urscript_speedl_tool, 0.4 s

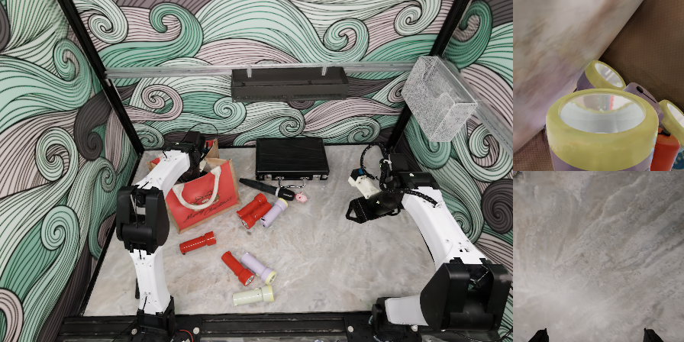R 286 711 441, -30 92 27, 91 18 37, 58. L -257 768 615, -22 93 30, 88 32 -35, 35. Camera 879, -2 75 66, 100 3 0

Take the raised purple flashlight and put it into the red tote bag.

speedl(in_tool([0.000, 0.000, 0.000, 0.00, 0.00, 0.00]), a=5) # right
rq_move(94) # right
speedl(in_tool([-0.005, -0.004, 0.034, 0.02, -0.05, 0.20]), a=5) # left
rq_move(205) # left
